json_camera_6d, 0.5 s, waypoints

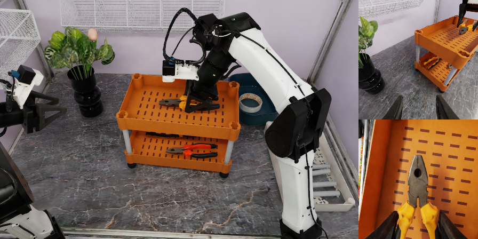R 26 -49 768, -47 63 61, -1 -70 71, 53. L -317 -34 729, 72 -19 66, 64 55 -54, 40. Camera 768, 1 -69 -72
{"right": {"position": [0.026, -0.049, 0.768], "rotation": [-0.882, -0.330, -0.337, -0.012, -0.700, 0.714], "gripper": 0.053}, "left": {"position": [-0.317, -0.034, 0.729], "rotation": [0.263, -0.812, -0.522, 0.640, 0.551, -0.535], "gripper": 0.040}}

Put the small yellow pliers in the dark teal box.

{"right": {"position": [0.086, -0.134, 0.750], "rotation": [-0.781, -0.559, -0.279, 0.322, -0.743, 0.587], "gripper": 0.013}, "left": {"position": [-0.226, -0.034, 0.702], "rotation": [0.444, -0.774, -0.451, 0.531, 0.633, -0.563], "gripper": 0.040}}
